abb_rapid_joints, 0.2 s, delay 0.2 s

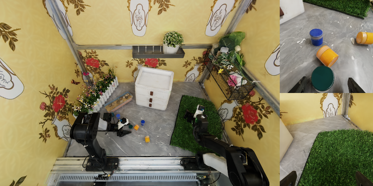R joints 4 64 9 34 16 12, 319 -331 114, 92 -21 -34, -25 -96 -9, 93. L joints -2 100 25 6 65 64, 237 150 27, 14 -90 -41, -98 -17 5, 62. Camera -129 59 875, 65 1 -76, 0 -100 -1
T_ROB_R: MoveAbsJ [3.8,63.6,9.2,33.7,15.9,12.3], vmax, fine, tool0;
T_ROB_R: g_MoveTo 93.4;
T_ROB_L: MoveAbsJ [-1.6,100.4,24.9,6.0,64.6,64.1], vmax, fine, tool0;
T_ROB_L: g_MoveTo 62.3;

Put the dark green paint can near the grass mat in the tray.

T_ROB_L: MoveAbsJ [-3.8,104.1,22.6,22.0,62.0,55.4], vmax, fine, tool0;
T_ROB_L: g_MoveTo 61.8;
